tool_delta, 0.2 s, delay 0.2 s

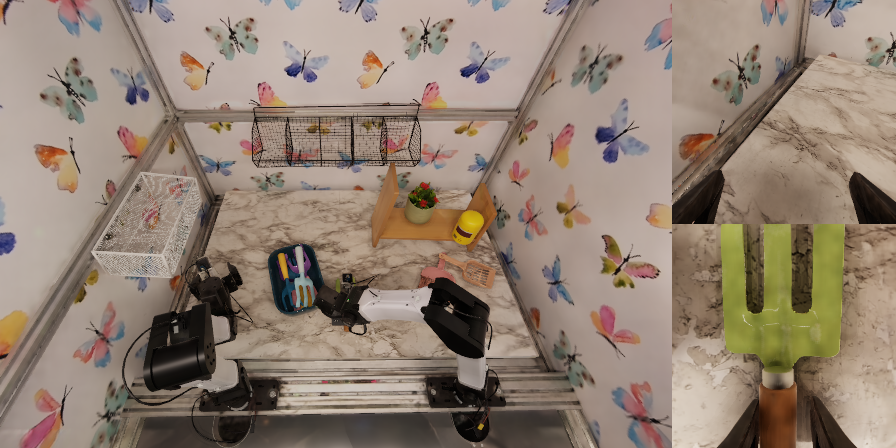R 41 882 330, 1 93 37, 100 -2 3, 35. L -381 801 430, -44 30 85, 88 -2 47, 93. Camera 902, 0 79 62, 100 0 0

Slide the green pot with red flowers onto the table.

R545517425502503499501 L500500500500500500500
